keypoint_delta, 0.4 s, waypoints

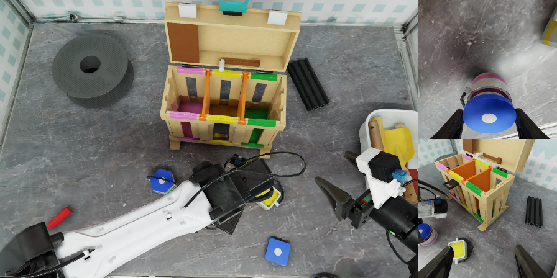R 230 523 122, -55 41 73, 80 -1 60, 72. L 8 669 66, -1 100 0, 88 1 -47, 57. Camera 729, -1 94 33, 100 1 0

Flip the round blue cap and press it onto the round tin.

R500500500497500497504500503 L501518499496499505508500499
